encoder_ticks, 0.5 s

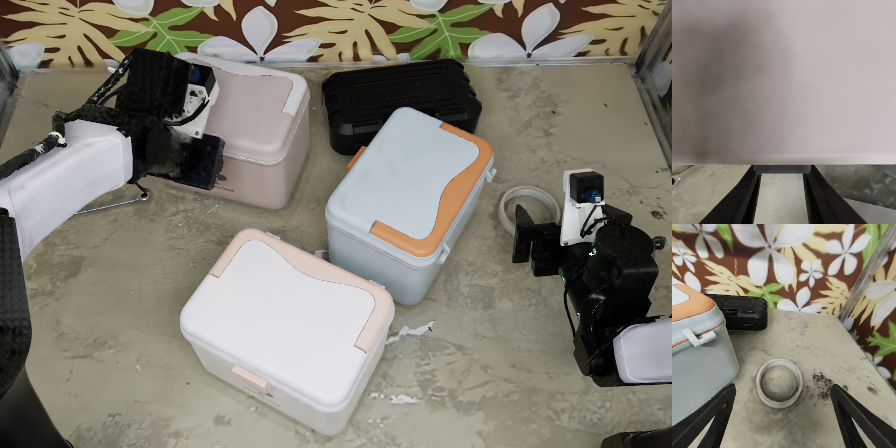R joints 0 84 11 57 2 -5, 354 -295 104, 96 0 -29, 3 -99 10, 96. L joints -15 102 74 -27 1 1, 436 182 120, 52 -16 -84, -30 -95 0, 42. Camera -98 16 789, 54 -2 -84, -3 -100 0
2049,3004,2175,2697,2072,1989,96,1874,3208,2885,1735,2061,2057,42

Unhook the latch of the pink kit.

2049,3004,2175,2697,2072,1989,96,1829,3227,2940,1608,1988,1915,32
